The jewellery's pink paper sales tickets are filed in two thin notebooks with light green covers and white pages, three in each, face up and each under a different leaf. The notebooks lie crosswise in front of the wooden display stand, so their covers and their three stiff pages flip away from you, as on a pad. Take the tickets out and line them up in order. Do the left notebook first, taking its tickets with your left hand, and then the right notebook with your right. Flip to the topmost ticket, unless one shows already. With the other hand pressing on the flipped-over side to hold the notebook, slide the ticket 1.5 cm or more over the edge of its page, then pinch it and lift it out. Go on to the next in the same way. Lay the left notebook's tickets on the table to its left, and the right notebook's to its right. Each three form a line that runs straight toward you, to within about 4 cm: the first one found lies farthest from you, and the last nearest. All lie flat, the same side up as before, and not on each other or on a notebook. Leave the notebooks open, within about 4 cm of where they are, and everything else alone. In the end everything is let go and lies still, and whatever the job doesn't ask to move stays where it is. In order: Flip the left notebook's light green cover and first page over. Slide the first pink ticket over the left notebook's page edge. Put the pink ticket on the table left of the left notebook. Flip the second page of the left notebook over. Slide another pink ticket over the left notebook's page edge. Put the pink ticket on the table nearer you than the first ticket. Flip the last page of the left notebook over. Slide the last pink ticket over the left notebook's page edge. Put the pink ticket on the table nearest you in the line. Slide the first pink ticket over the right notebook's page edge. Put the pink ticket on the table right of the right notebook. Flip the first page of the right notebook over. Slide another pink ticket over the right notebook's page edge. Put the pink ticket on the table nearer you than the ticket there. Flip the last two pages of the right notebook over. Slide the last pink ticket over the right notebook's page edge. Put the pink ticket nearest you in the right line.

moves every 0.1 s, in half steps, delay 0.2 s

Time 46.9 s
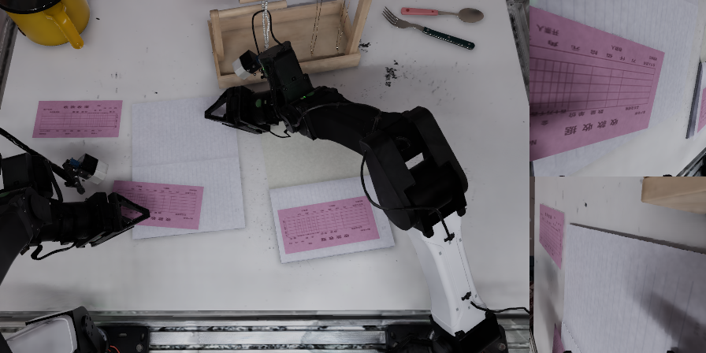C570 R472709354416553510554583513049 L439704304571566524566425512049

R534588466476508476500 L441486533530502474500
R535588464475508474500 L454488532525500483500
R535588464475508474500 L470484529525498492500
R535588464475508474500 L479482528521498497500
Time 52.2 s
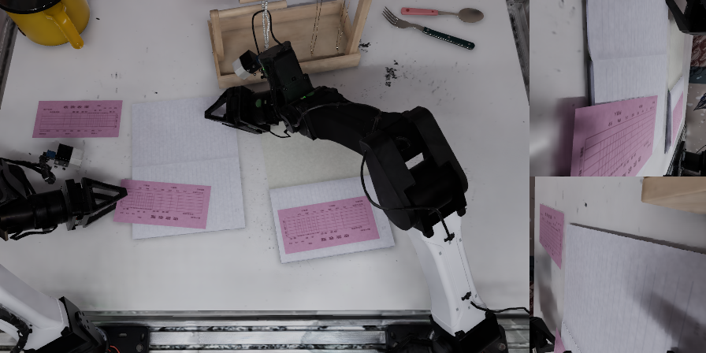C570 R472709354416553510554583513049 L431710316584543533544410503050

R535588464475508474500 L497506497
R535588464475508474500 L497506497
R534588466475508474500 L497504497498500501460
R535588464475508474500 L498500494498500501460
R534588466476508476500 L500490497497500497469
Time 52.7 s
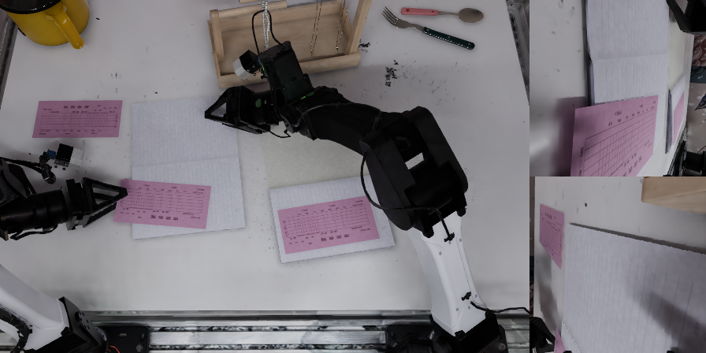C570 R472709354416553510554583513049 L430711316583546532548412502031

R534588466476508476500 L503480497499498493490
R534588466475508474500 L503474500499498490500
R535588464475508474500 L501474502501498492500
R535588464475508474500 L501474502499498490500
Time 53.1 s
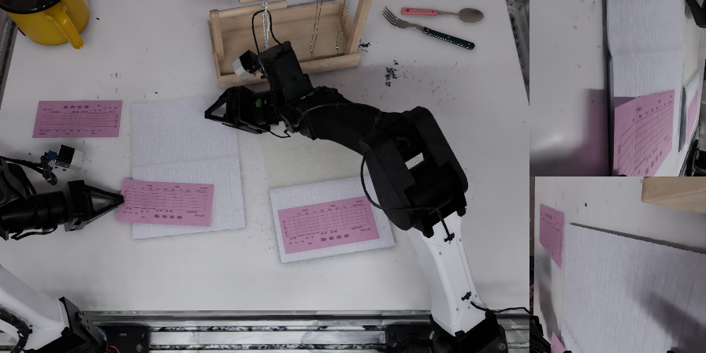C570 R472709354416553510554583513049 L430712315582548531550413502001

R534588466475508474500 L501472502499498490499
R535588464475508474500 L498468510499490496499
R534588466475508474500 L493466517497484500499
R534586466476508476500 L497440503496476511499
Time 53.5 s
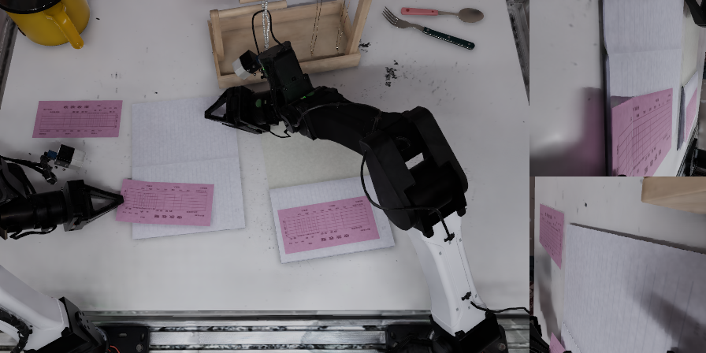C570 R472709354416553510554583513049 L430712315582549530550413503001

R534588466476508476500 L507418486493470519499
R534588466476508476500 L511390480495478531499
R535588464475508474500 L514376483497490537499
R535588464475508474500 L496380501498500544499
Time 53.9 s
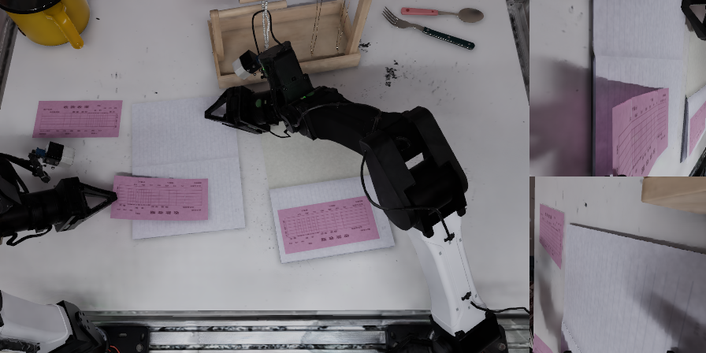C570 R472709354416553510554583513049 L428704315572558538561421507001

R535588464475508474500 L479386513499506548499
R535588464475508474500 L444416533499506554499
R535588464475508474500 L417444545499506557499
R534588466475508474500 L392470556496506559499
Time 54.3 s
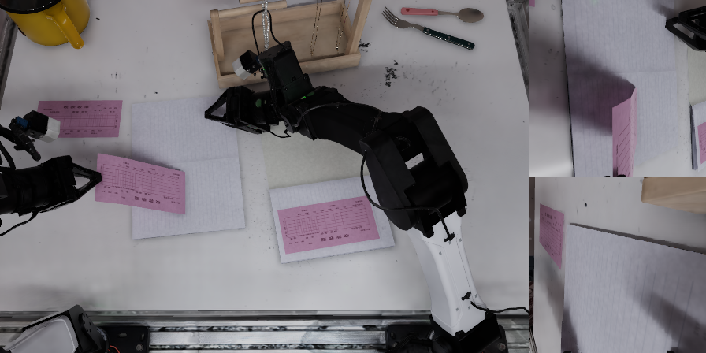C570 R472709354416553510554583513049 L426684318552574543581442501001

R534588466475508474500 L379486568493506559500
R534588466475508474500 L376494567497506561500
R534588466476508476500 L373496564502504564500
R534586466476508476500 L384520550507504566500
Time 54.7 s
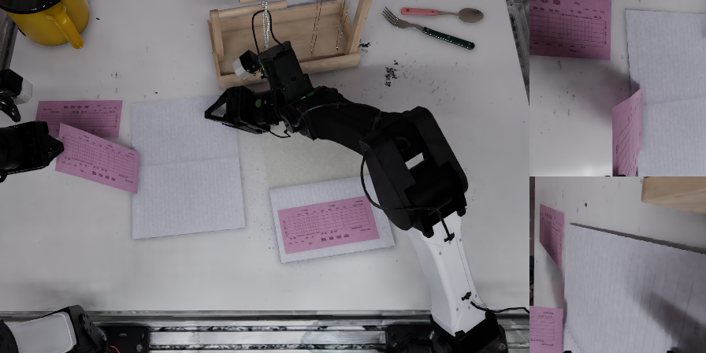C570 R472709354416553510554583513049 L407678330523588541597474501001

R534588466476508476500 L387540547511504567500
R535588464475508474500 L408574532508504552500
R535588464475508474500 L426602519503504537500
R535588464475508474500 L448604510500504518500
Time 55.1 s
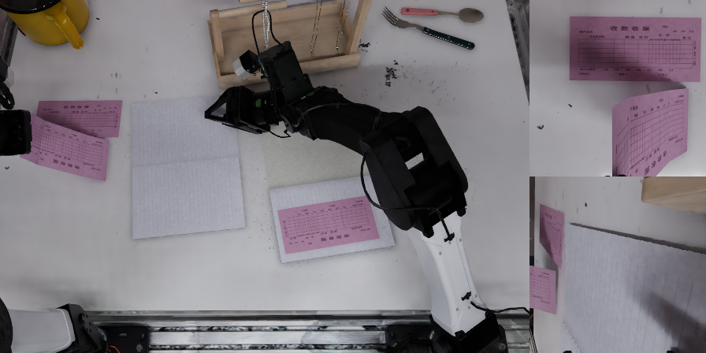C570 R472709354416553510554583513049 L391685335494591541600506500001

R535588464475508474500 L464592507501504510500
R535588464475508474500 L479562510503504503500
R535588464475508474500 L489542509504504499500
R535588464475508474500 L495520512505504496500
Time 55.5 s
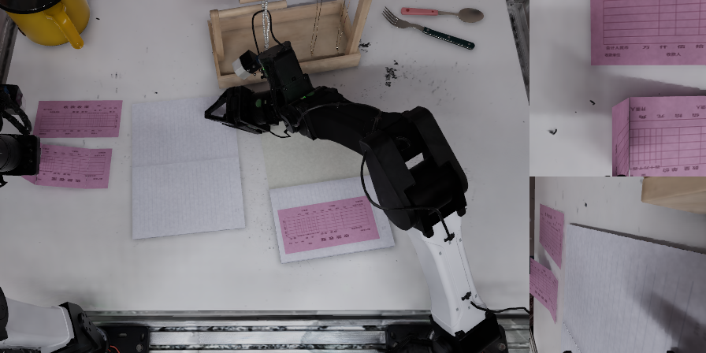C570 R472709354416553510554583513049 L385703332487593536599514499001

R534588466475508474500 L498508513505504496500
R534588466475508474500 L499504511505504496500
R534588466476508476500 L502504509503504495500
R534586466476508476500 L504504507503504495500
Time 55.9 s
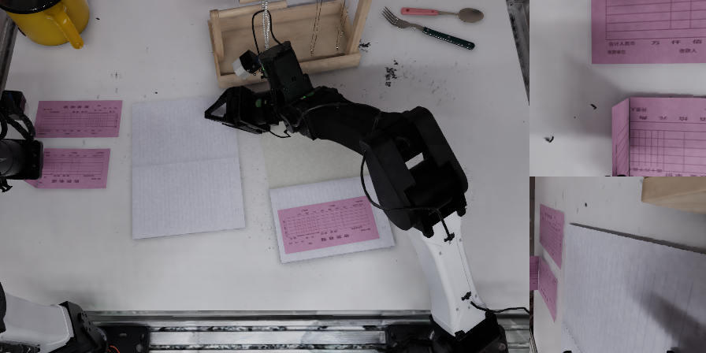C570 R472709354416553510554583513049 L384705333486592536599515499001

R534588466476508476500 L504506505502504493500
R535588464475508474500 L504504505502502493500
R535588464475508474500 L504504505502502493500
R535588464475508474500 L505500506
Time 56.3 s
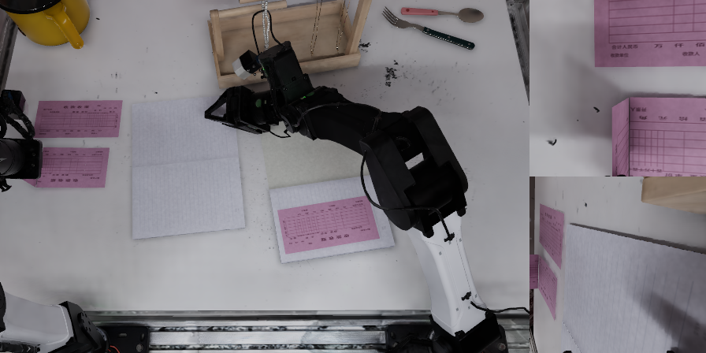C570 R472709354416553510554583513049 L384705333486592537599515499001

R535588464475508474500 L504498505
R535588464475508474500 L501496504
R535588464475508474500 L500496503
R534588466475508474500 L498496501
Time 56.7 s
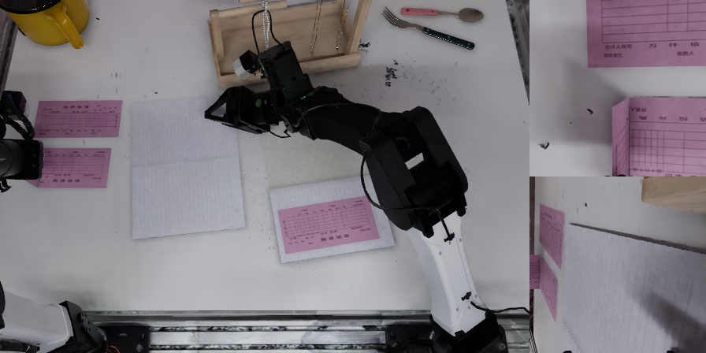C570 R472709354416553510554583513049 L385706333489592537599513498001

R534588466475508474500 L497496503
R534588466476508476500 L497496503
R534586466476508476500 L497496503
R534588466476508476500 L498496501
R535588464475508474500 L498496501
R535588464475508474500 L498496501
R535588464475508474500 L498496501
R535588464475508474500
R535588464475508474500
R535588464475508474500
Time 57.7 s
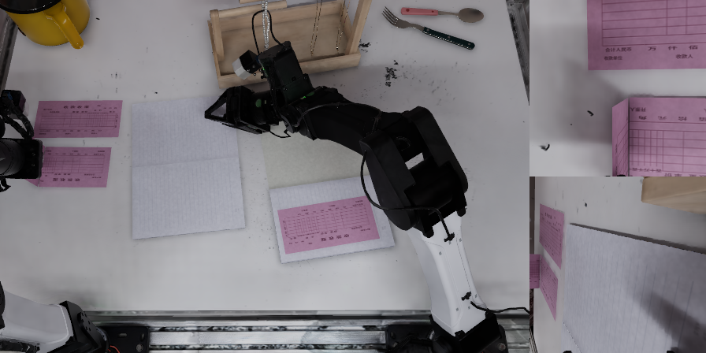C570 R472709354416553510554583513049 L385705334489592538599513498001

R534588466475508474500
R534588466475508474500 L500500497498500501540
R534588466476508476500 L500502497498500501540
R534586466476508476500 L502494493497500500535
R534588466475508474500 L505488490496500498511
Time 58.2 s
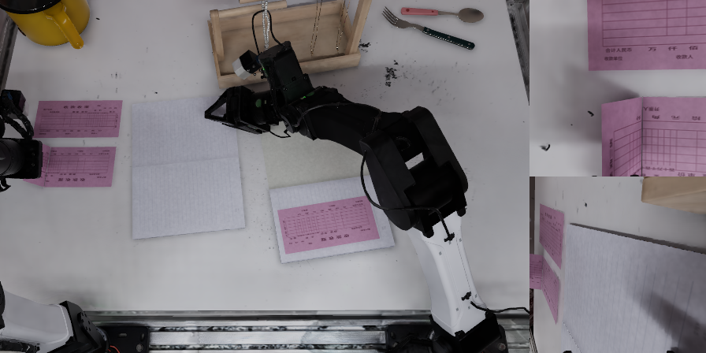C570 R472709354416553510554583513049 L385705334489592538599513498039

R535588464475508474500 L516478491498500491505
R535588464475508474500 L526470493500500484500
R534588466475508474500 L554474483503498463500
R534588466475508474500 L579482472504496444500
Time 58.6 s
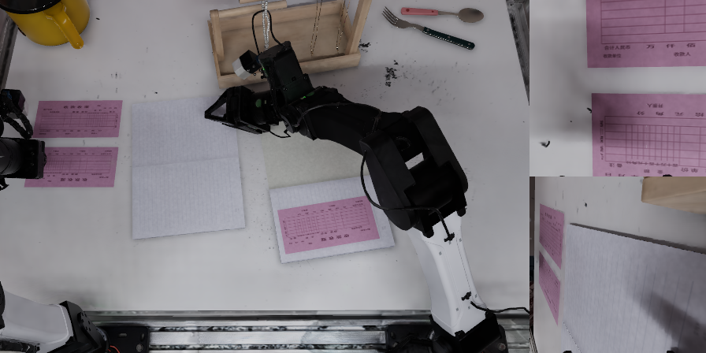C570 R472709354416553510554583513049 L385704333491593537599511497049

R534588466475508474500 L598492455503494426500
R534586466476508476500 L610498444502494416500
R534586466476508476500 L621504432501494409500
R534586466476508476500 L626502428500494405500
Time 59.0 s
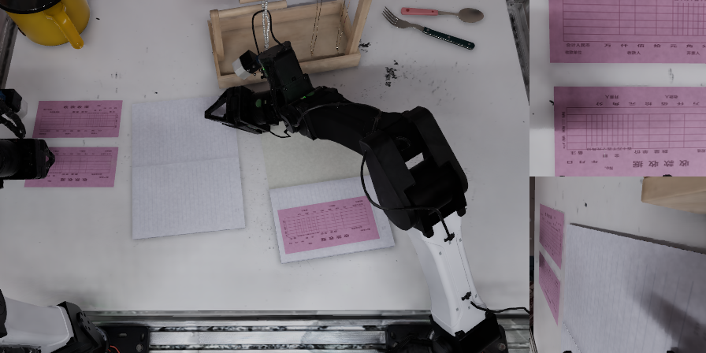C570 R472709354416553510554583513049 L394701330514591540599485499049

R535588464475508474500 L624500427503496405500
R535588464475508474500 L623494428503496405500
R535588464475508474500 L619496424504496410500
R535588464475508474500 L613496423503496415500
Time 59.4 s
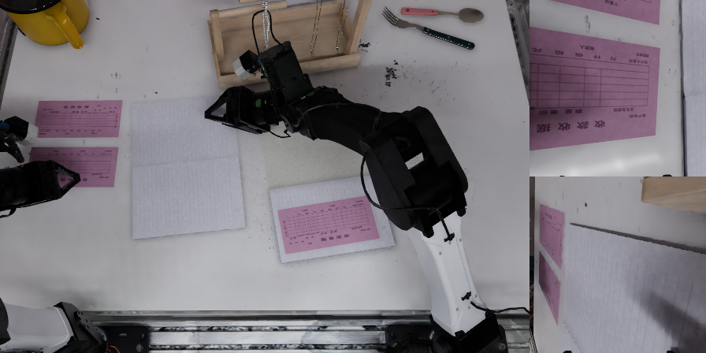C570 R472709354416553510554583513049 L408704320545580541587450503049

R535588464475508474500 L597498432503496426500
R535588464475508474500 L584500441502496435500
R534588466475508474500 L570508455499500450500
R534588466475508474500 L564514464497506463500
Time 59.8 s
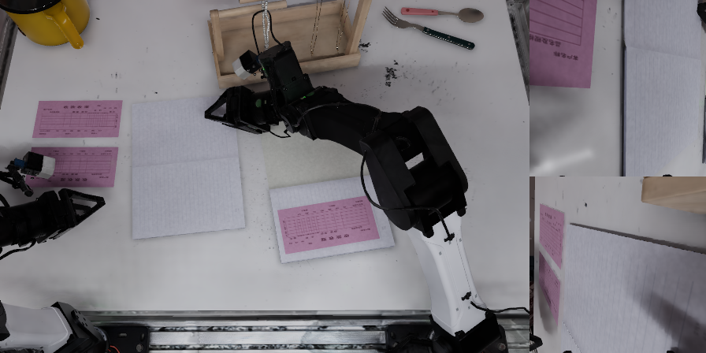C570 R472709354416553510554583513049 L422706310568559543563423506049

R534588466476508476500 L559512473498510473500
R534586466476508476500 L553510478497512481500
R534588466476508476500 L542502482498510486500
R535588464475508474500 L531498487498504486500
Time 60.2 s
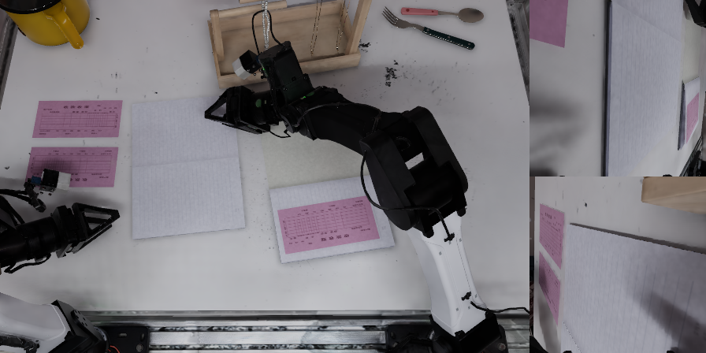C570 R472709354416553510554583513049 L430710305578549539551414506049

R535588464475508474500 L522496489497500487500
R535588464475508474500 L522496486497500487500
R535588464475508474500 L522496486497500487500
R535588464475508474500 L522494483495500485500
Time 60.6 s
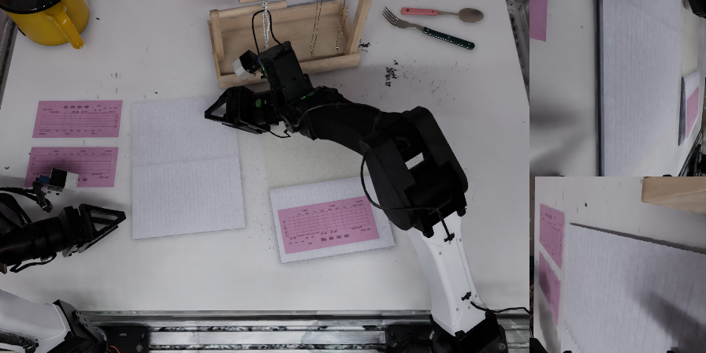C570 R472709354416553510554583513049 L431710305578549538552414504049

R535588464475508474500 L518494487495500488500
R534588466475508474500 L512496492496500493500
R534588466475508474500 L508496493498502494500
R534588466476508476500 L506498495
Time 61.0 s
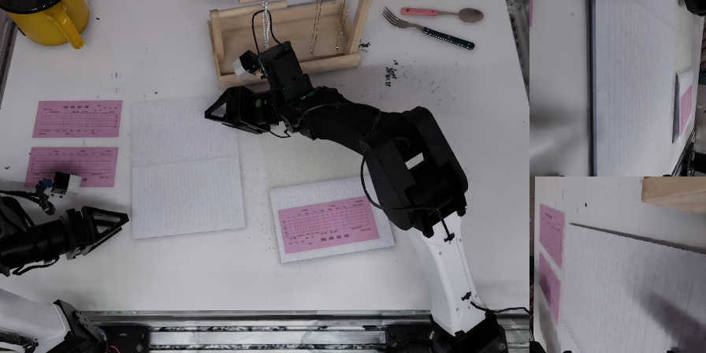C570 R472709354416553510554583513049 L433710304580546538548412505049

R534586466476508476500 L502498496
R534588466476508476500
R535588464475508474500
R535588464475508474500 L497500503
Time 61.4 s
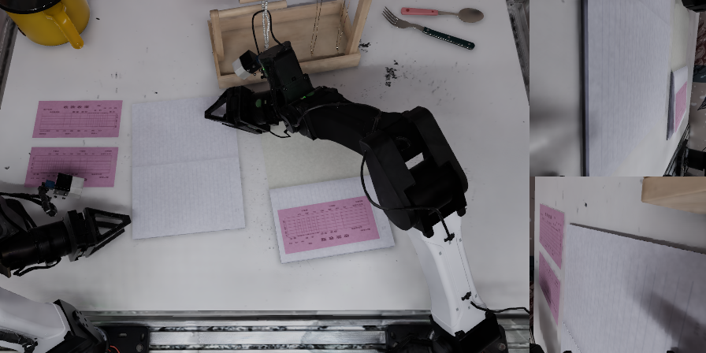C570 R472709354416553510554583513049 L434709303582544537546411505049

R535588464475508474500 L497500503
R535588464475508474500 L495500504
R535588464475508474500 L495500504
R535588464475508474500 L497500503
R534588466475508474500
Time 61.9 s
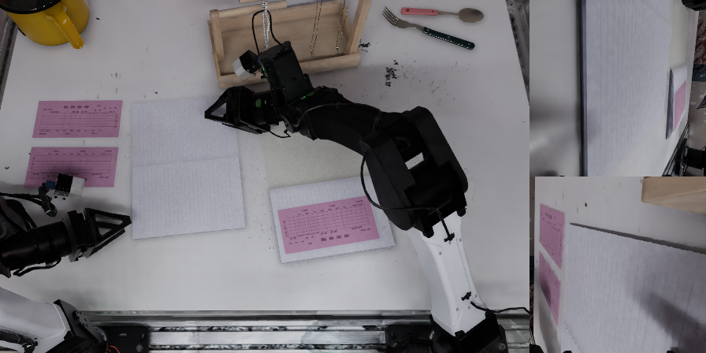C570 R472709354416553510554583513049 L434709303582544537546411505049

R534588466475508474500
R534586466476508476500
R534586466476508476500 L507506499
R534588466476508476500 L511508498
R535588464475508474500 L517512496
R535588464475508474500 L522512494
R535588464475508474500 L518508500
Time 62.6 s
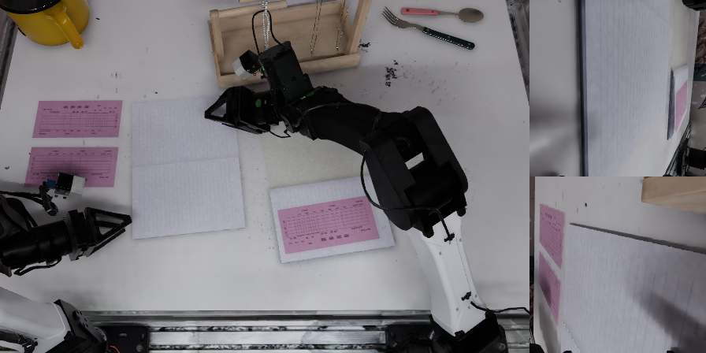C570 R472709354416553510554583513049 L435710302582545536546411505049

R535588464475508474500 L515508503
R535588464475508474500 L511508504500498506500
R535588464475508474500 L510506502500498506500
R534588466475508474500 L508502503500498506500
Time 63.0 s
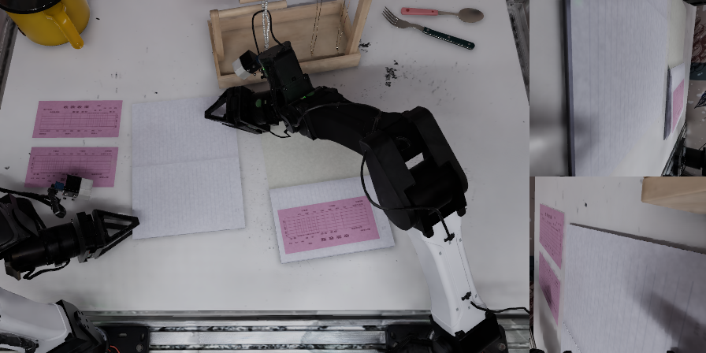C570 R472708354416553510554583513049 L438710302583543536544410505049

R532588464475508474500 L507500502
R532586464476508476500 L507498502
R532586464476508476500 L507496502
R534586463475508474500 L508494501
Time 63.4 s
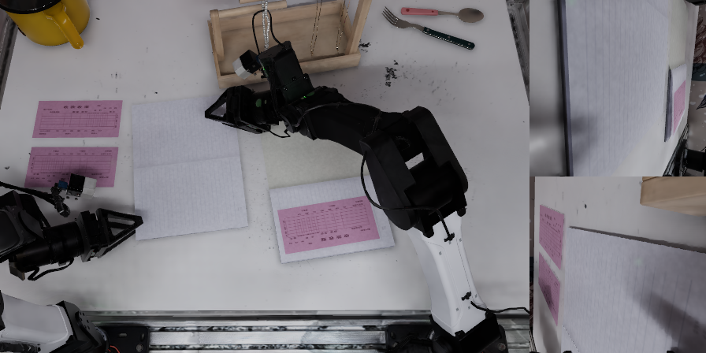C570 R472709355416553510554583513049 L439710303582544537545411505049

R534588463475508474500 L508492501
R534588463473508475500 L510486505
R534588463475508474500 L509480508
R534588463475508474500 L510464515
